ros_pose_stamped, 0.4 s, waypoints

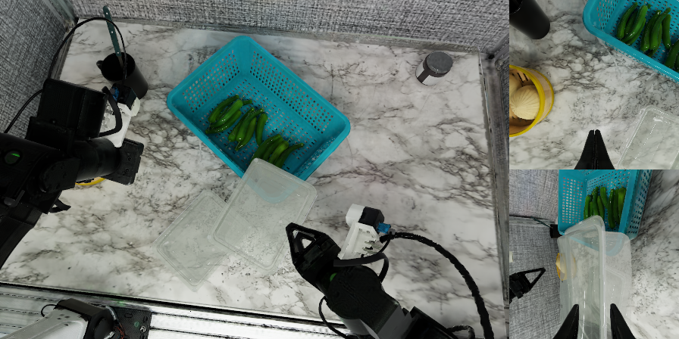R 208 -66 201, 63 54 -56, -26 -53 -81, 28. L 320 245 192, 40 -7 -92, -19 -98 -1, 0. Camera 148 -3 756, 28 3 -96, 11 -99 0
right_pose: {position: {x: 0.2076, y: -0.0661, z: 0.2012}, orientation: {x: -0.840, y: 0.272, z: -0.242, w: 0.402}}
right_gripper: {position: 0.0278}
left_pose: {position: {x: 0.3204, y: 0.2455, z: 0.1919}, orientation: {x: 0.974, y: -0.093, z: 0.205, w: 0.017}}
left_gripper: {position: 0.0000}

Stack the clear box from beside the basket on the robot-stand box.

right_pose: {position: {x: 0.1759, y: 0.0311, z: 0.1949}, orientation: {x: -0.802, y: 0.315, z: -0.267, w: 0.432}}
right_gripper: {position: 0.0237}
left_pose: {position: {x: 0.3204, y: 0.2455, z: 0.1920}, orientation: {x: 0.974, y: -0.093, z: 0.206, w: 0.017}}
